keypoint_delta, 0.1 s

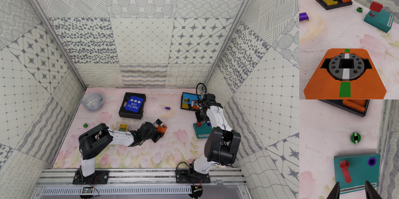R 374 763 439, 20 95 23, 98 -21 5, 40. L 84 822 367, 75 54 39, 56 -20 -80, 38. Camera 878, 0 78 63, 100 -1 0

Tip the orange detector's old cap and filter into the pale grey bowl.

R507498507477501471468515486 L501477495512445528527441511
